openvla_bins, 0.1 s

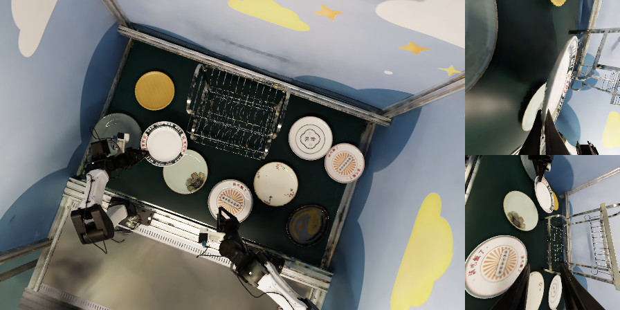R -44 219 1210, -39 -72 57, 16 -66 -73, 45. L -368 -6 1367, 77 -27 58, 49 -33 -80, 6. Camera 1457, 0 -7 -100

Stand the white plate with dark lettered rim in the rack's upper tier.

126 125 130 128 128 128 121 132 137 122 125 126 133 0
